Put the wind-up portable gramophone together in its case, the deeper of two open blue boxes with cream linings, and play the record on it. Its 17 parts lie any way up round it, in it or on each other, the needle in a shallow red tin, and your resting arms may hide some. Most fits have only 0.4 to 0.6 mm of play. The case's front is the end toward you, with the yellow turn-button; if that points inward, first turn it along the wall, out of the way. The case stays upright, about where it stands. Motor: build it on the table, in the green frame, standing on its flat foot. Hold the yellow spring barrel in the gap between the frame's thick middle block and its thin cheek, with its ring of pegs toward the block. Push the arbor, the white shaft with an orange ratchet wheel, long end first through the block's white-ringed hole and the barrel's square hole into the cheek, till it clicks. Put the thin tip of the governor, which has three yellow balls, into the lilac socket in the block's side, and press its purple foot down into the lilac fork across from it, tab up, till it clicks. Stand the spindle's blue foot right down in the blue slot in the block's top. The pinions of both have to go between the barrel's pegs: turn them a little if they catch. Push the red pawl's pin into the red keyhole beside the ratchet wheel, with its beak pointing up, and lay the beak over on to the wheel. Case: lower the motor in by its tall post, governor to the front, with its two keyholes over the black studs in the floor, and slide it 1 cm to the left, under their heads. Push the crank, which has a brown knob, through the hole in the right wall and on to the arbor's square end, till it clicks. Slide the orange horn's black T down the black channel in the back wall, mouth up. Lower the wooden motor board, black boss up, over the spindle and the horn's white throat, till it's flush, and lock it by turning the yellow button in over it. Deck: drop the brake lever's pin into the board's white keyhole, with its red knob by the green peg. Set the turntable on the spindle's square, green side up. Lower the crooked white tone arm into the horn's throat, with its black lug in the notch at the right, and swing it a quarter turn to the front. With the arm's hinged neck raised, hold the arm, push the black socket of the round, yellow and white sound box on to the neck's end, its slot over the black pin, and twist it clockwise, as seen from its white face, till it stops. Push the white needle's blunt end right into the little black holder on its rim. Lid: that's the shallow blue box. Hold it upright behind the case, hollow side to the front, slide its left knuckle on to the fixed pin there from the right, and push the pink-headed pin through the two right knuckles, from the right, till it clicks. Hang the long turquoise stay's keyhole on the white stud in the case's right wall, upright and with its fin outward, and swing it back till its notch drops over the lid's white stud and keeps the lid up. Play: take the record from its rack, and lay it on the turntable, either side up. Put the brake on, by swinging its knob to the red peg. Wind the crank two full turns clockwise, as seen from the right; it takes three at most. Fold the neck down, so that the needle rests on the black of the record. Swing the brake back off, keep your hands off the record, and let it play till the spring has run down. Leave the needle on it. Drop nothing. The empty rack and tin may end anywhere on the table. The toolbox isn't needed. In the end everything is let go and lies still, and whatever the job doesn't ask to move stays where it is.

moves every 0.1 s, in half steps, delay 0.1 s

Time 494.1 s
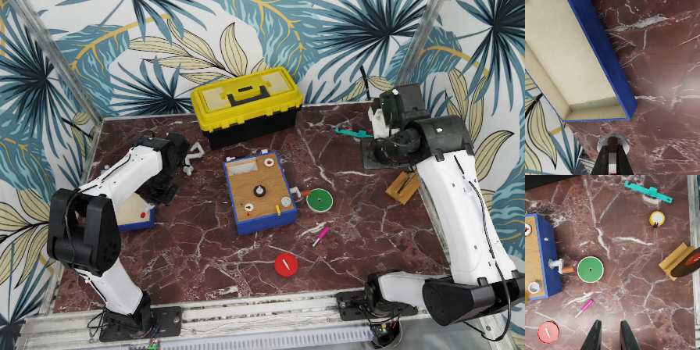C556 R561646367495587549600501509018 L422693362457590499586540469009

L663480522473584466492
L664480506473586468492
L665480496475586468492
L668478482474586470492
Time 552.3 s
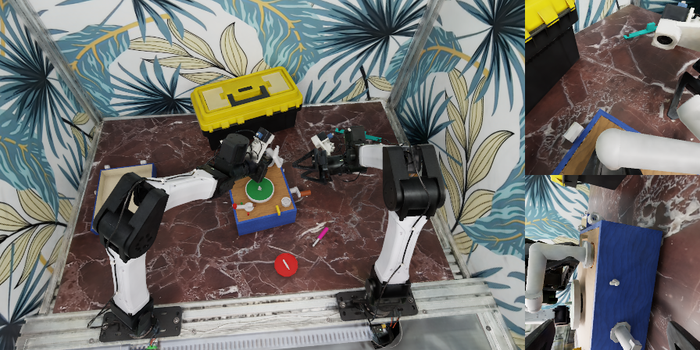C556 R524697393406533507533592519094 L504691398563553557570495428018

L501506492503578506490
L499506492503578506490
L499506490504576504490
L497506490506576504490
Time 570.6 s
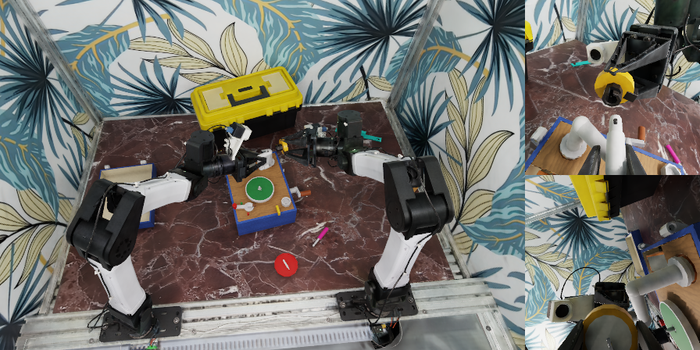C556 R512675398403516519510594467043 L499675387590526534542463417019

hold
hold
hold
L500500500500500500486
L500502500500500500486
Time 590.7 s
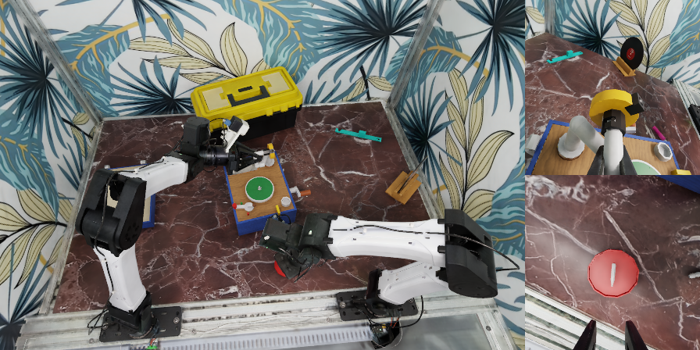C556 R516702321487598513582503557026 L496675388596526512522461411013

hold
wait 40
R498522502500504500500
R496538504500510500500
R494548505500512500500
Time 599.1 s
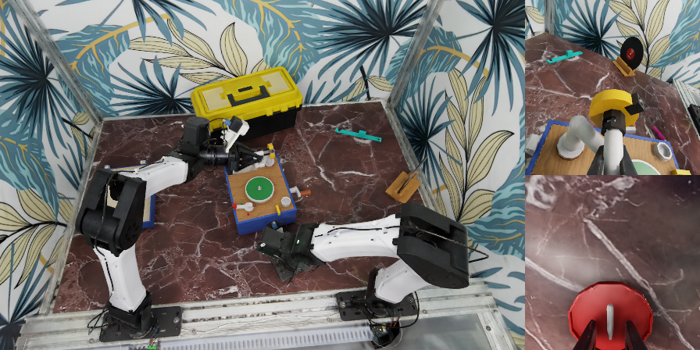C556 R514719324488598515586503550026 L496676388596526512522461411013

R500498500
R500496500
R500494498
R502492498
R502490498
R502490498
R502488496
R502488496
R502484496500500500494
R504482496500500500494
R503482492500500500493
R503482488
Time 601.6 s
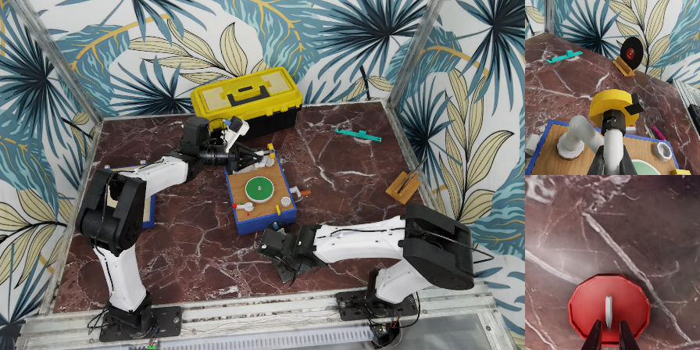C556 R515718323489598515587502550017 L496676388596526512522461411013

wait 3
R494500503
R491502507
R491506507
R491508507
R491512507
R491514507
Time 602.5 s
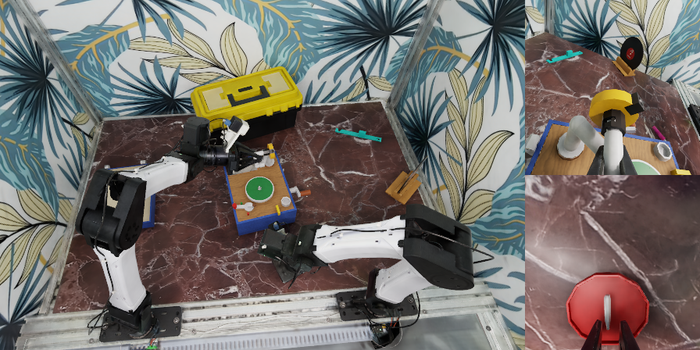C556 R515718323489598515587502550017 L496676388596526512522461411013

R492514505
R494512505
R496512506
R498510506
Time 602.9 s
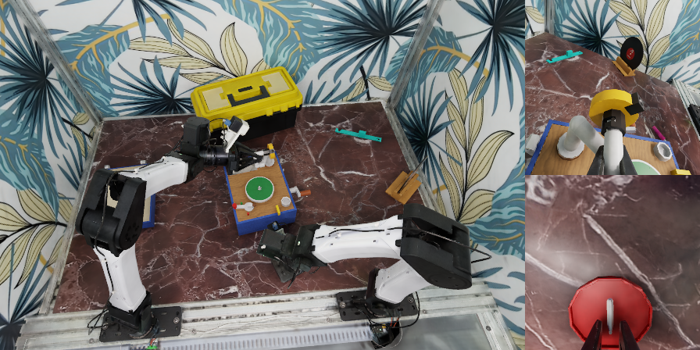C556 R514718323488598515587502550017 L496676388596526512522461411013

R498510504
R498508504
R500506504
R500500500
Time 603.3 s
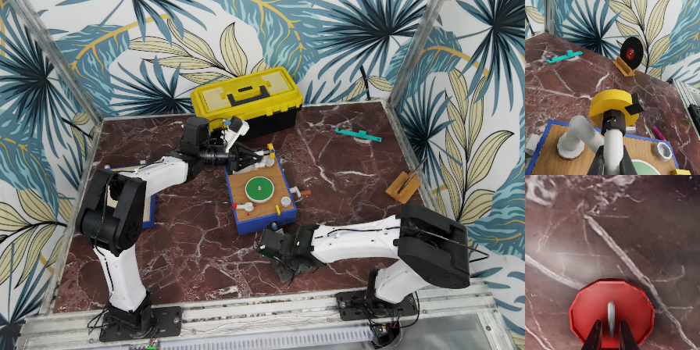C556 R514719323488598515586502550017 L496676388596526512522461411013

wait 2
R500498500
hold
R500498500500500500491
R500498500500500500491
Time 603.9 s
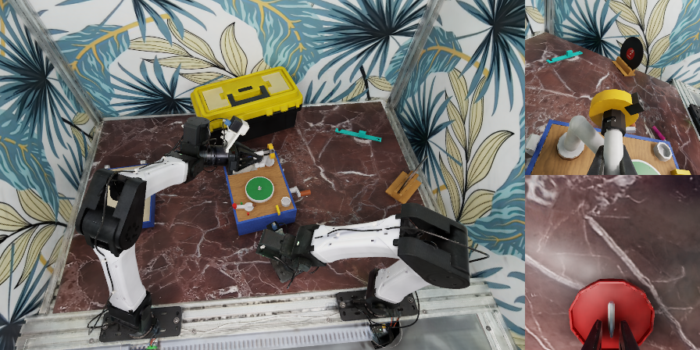C556 R514719324489598516586502550014 L496676388596526512522461411013

hold
R498498496
R498498496
hold
R498498496498500502494
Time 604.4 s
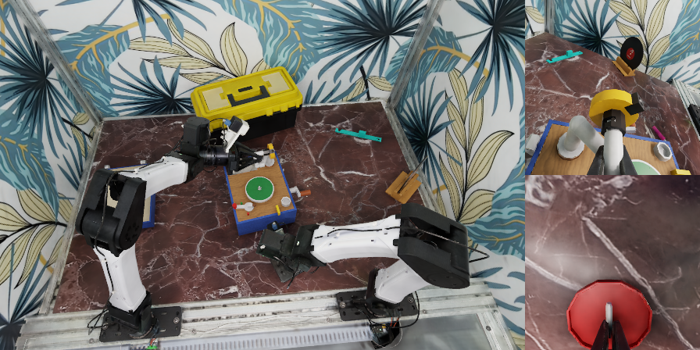C556 R514719324489598516586501550006 L496676388596526512522461411013

R498498498498500502494
hold
hold
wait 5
R500482500
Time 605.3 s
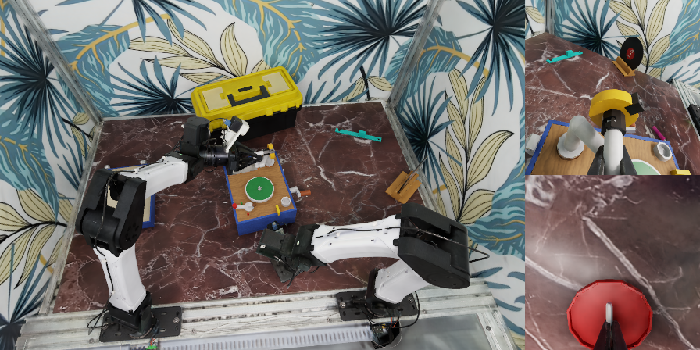C556 R514719324489598516586502550003 L496676388596526512522461411013

R500464500
R485422507494510505498
R471386514487522513498
R462362521474538522498
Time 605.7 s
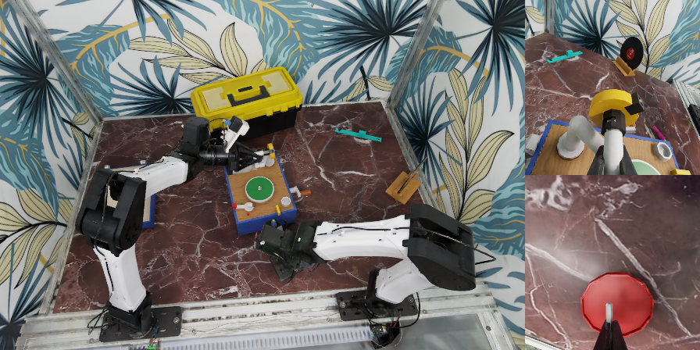C556 R511712324485598513587507549003 L496676388596526512522461411013

R466360521462548525498
R472384522452554526498
R472406520446554528498
R468430521441554529498
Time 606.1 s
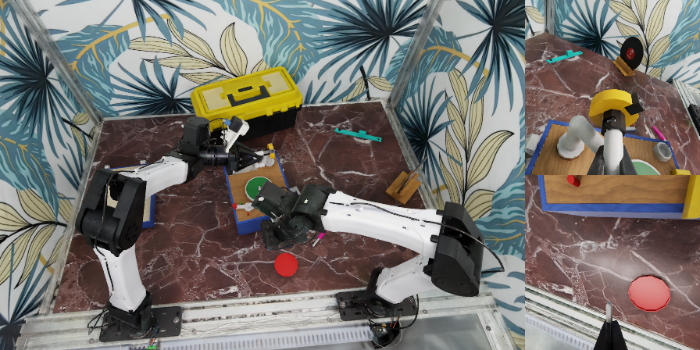C556 R503689332468595504592530525003 L496676388596526512522461411013

R459442529439554531498
R452444542439552537498
R450438552440550541498
R454424566442548547498
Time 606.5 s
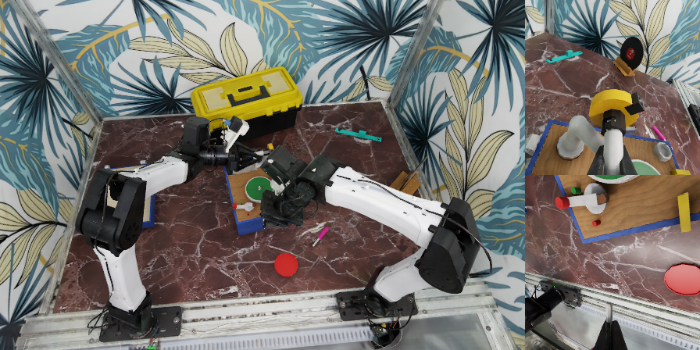C556 R499679340451587491587548487004 L496676388596526512522461411013

R453412578444546551498
R464400591443542555498
R474392596443540559498
R495392604445534564497
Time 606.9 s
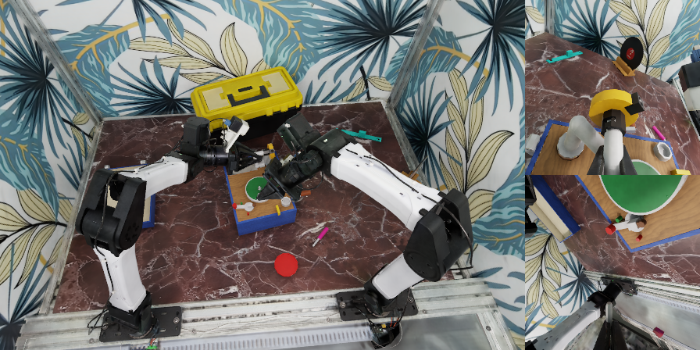C556 R495667354428568488565559451004 L496676388596526512522461411013

R513394607444530566497
R533432609446522568497
R545468606450516568497
R539512582461506555497
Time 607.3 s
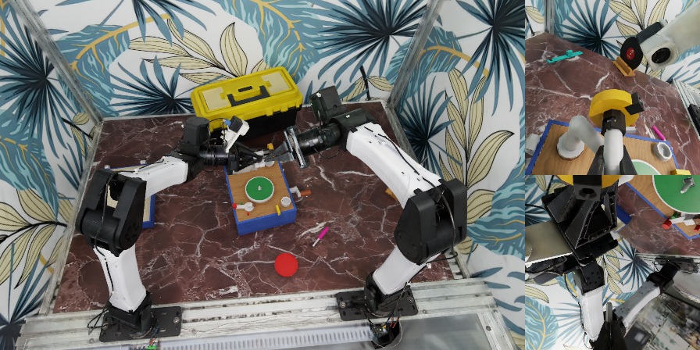C556 R501655374409540492532558425004 L496676388596526512522461411013

R527540558472500544497
R507536535486494529498
R494522520496492520498
R491504513501492512498
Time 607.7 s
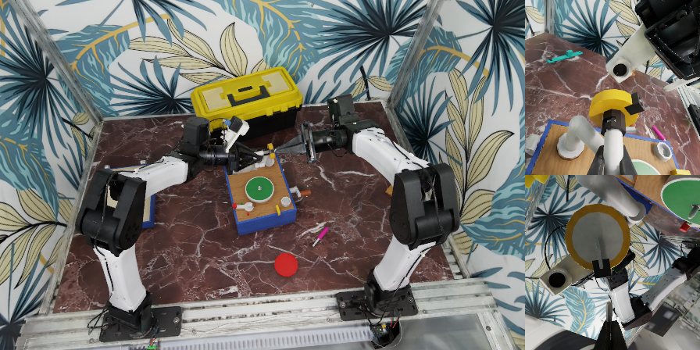C556 R506662383403521492518550415004 L496676388596526512522461411013

R494502505501494508498
R496504504500496506497
R496504504
R496504504
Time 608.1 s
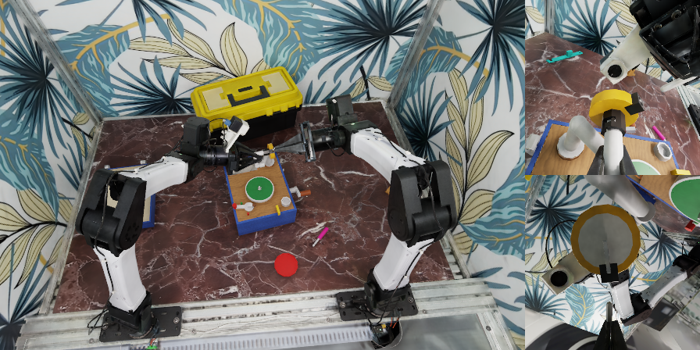C556 R506661384402518491517552417004 L496676388596526512522461411013

R498508504
R498508502
R498508502
hold
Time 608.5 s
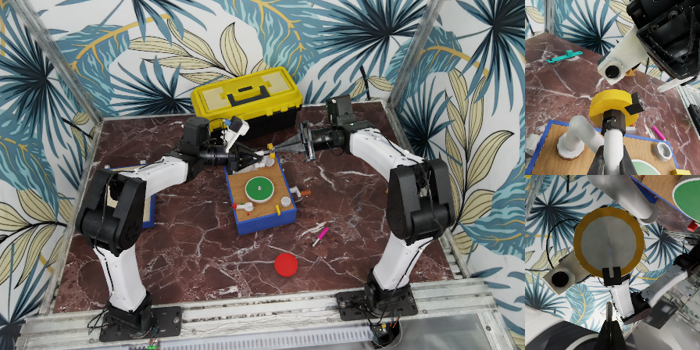C556 R505662384402516490517552417004 L496676388596526512522461411013

hold
hold
hold
hold
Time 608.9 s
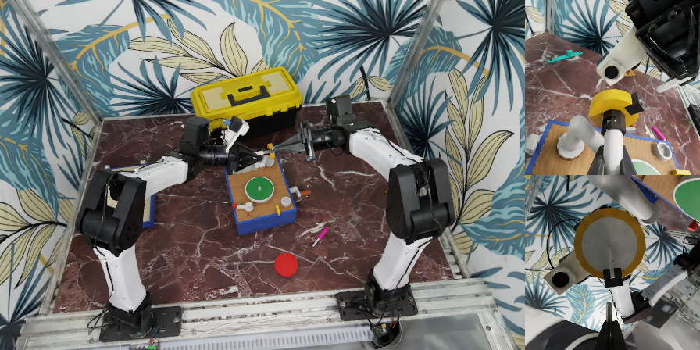C556 R505661384402516490517552417004 L496676388596526512522461411013

R500510498506498504497
R502516498511496507497
R502518498517494511497
R502508502519494512497
R501504508519496510497
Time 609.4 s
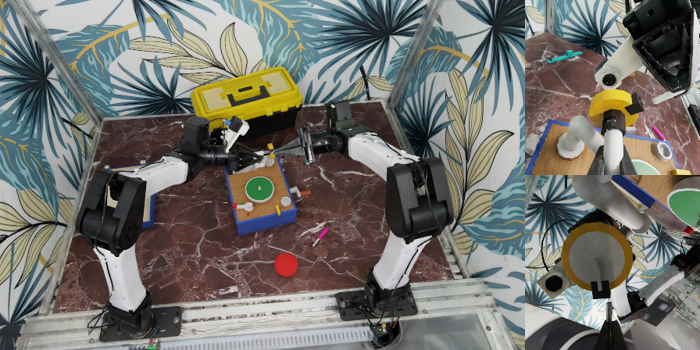C556 R505665384402513488517554418004 L496676388596526512522461411013

R501502512515498507497
R503502510514500505497
R503502508508500503497
R503498506506500500497
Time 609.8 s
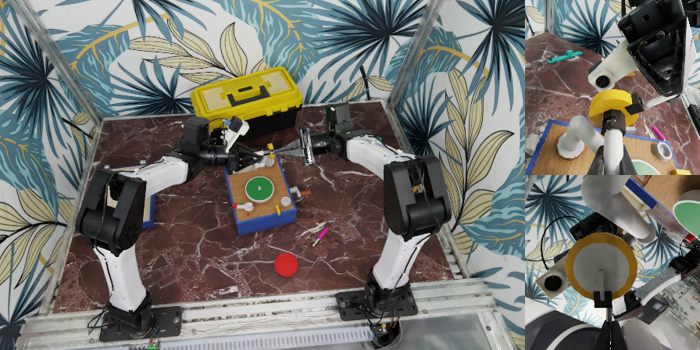C556 R505666384401511487517559421004 L496676388596526512522461411013

R504498504
R504494504
R503492506
R501492506
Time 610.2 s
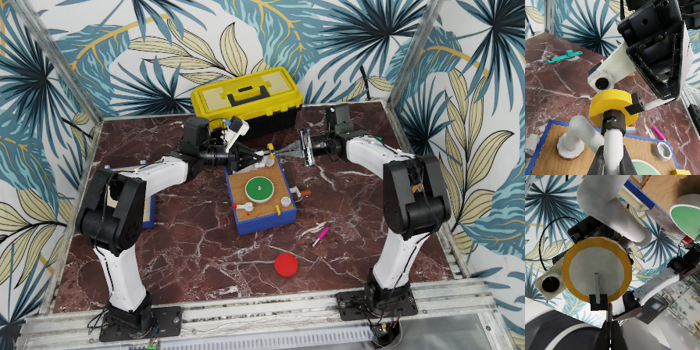C556 R505666384401511487517560422004 L496676388596526512522461411013

R500492506
R500496502
hold
hold
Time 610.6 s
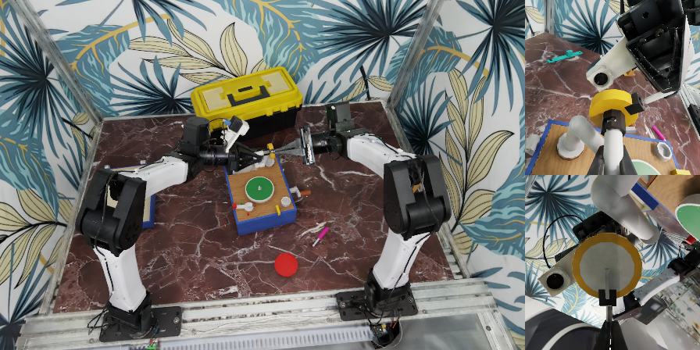C556 R505665385401511487517561423004 L496676388596526512522461411013

hold
R500502504
R500504506
R499508508
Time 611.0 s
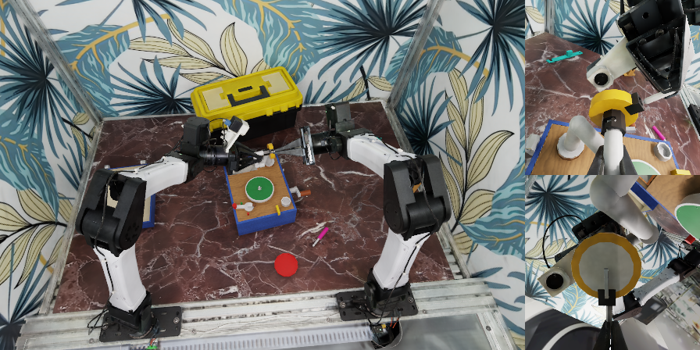C556 R505665385401511487517561423004 L496676388596526512522461411013

R499510508
R499510508
R499510510
R497510512
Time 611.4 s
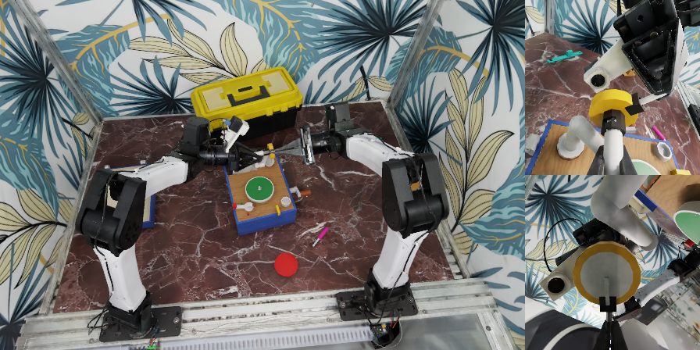C556 R505667386401511487517561422004 L496676388596526512522461411013

R497510512
R497512512
R497516514
R497516514
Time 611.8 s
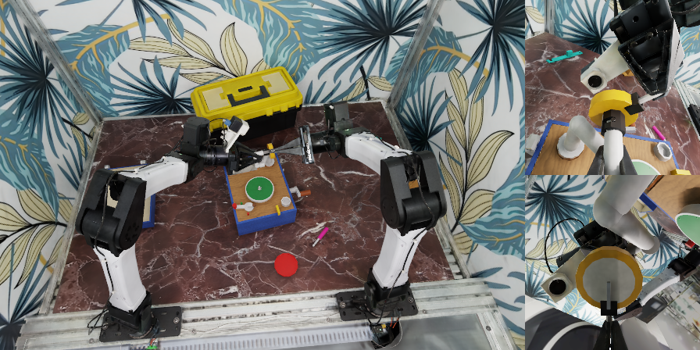C556 R505667387401509486517560422004 L496676388596526512522461411013

R497516512
R497516512504506496497
R497516512504506496497
R497516512502506496497
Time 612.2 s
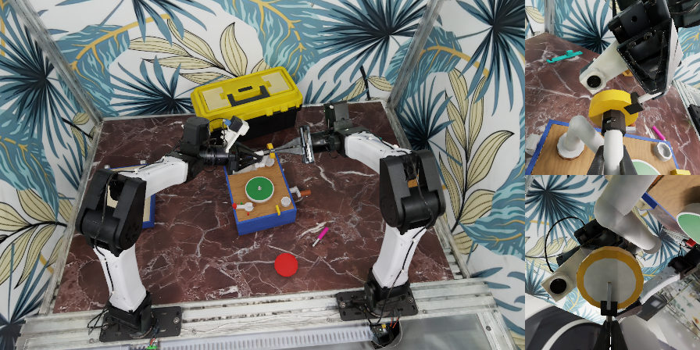C556 R505667387401508485517561422004 L496676388596526512522461411013

R497516510502506496497
R497516510502504494497
R497514508500504496497
R498514506500504496497
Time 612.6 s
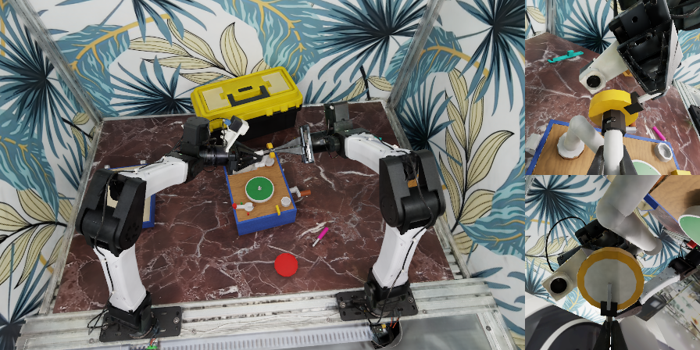C556 R505667387401508485516562423004 L496676388596526513522461411013

R498510504
R500508504
R500508504
R500508504
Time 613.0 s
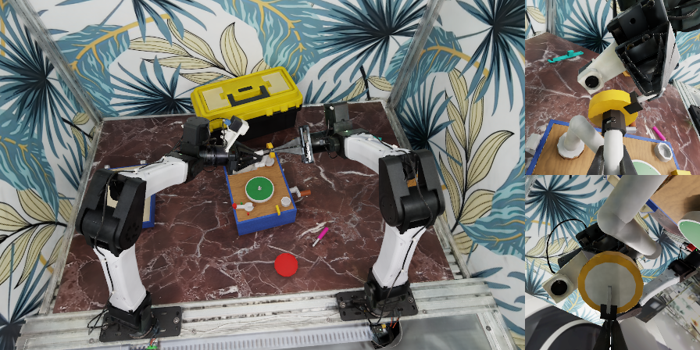C556 R505668388401508486516562423004 L496676388596526513522461411013

R500508504
R502510504
R501516506498502496497
R499520508499504494497
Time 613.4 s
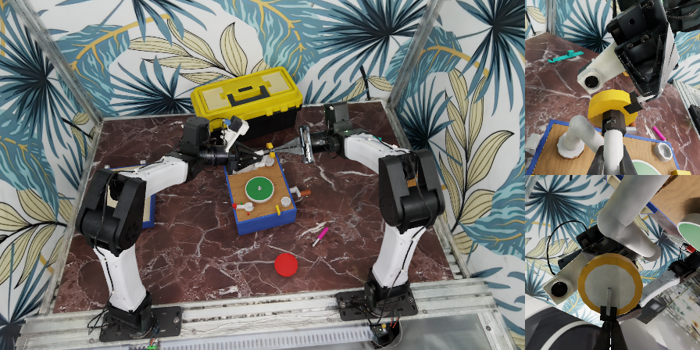C556 R505668388401509486516562423004 L496676388596526513522461411013

R499526512497504492497
R501530514497506490497
R500536518495508488497
R500538518497510488497
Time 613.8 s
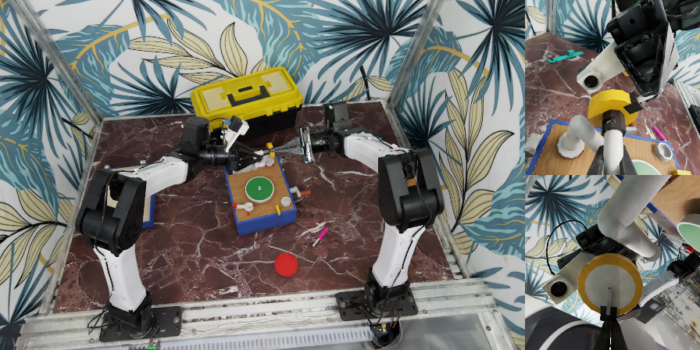C556 R505668388401509486517562424004 L496676388596526513522461411013

R500538518495510488497
R500538518495510488497
R500538518495510488497
R500538518495510488497
R500538518495510488497
R500538518495510488497
R500538518495510488497
R500538518495510488497
R500538518495510488497
R500538518495510488497
R500538518495510488497
R500538518495510488497
R500544520495512486497
R502548522495512484497
R502550522495512484497
R504554526498508478497
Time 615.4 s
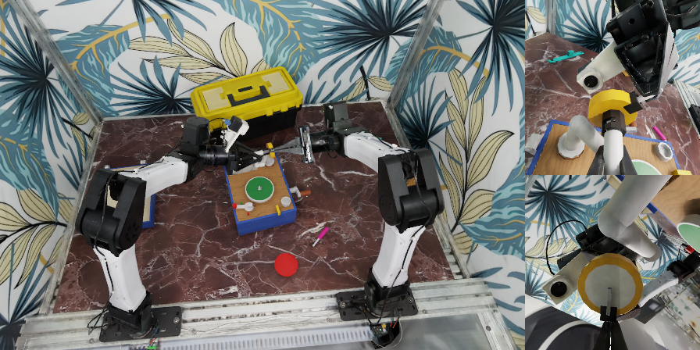C556 R505668388401509486517563424004 L496676388596526513522461411013

R504560528498506472497
R504560526498506474497
R506562523500518480497
R506562521501530490497
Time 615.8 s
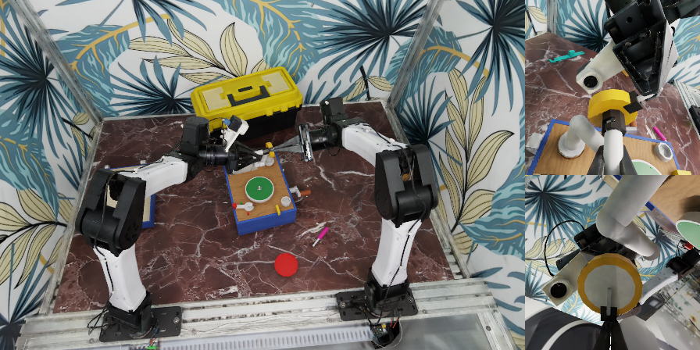C556 R504668389402510483519560423004 L496676389596526513523461411013

R506560523501526486497
R503554532494518479497
R501552536486516477497
R503554532486516477497
